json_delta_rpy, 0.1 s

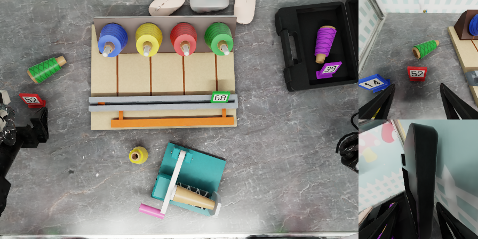R 464 -547 105, 96 -27 1, -25 -90 -37, 71. L 359 353 61, 76 0 -65, 0 -100 0, 86. Camera 278 -4 719, 10 -3 -99, 0 -100 3

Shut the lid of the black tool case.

{"right": {"position": {"x": 3.6, "y": 0.7, "z": 0.5}, "rotation": {"roll": 0.0, "pitch": -0.1, "yaw": 0.2}, "grip": 0.78}, "left": {"grip": 0.94}}
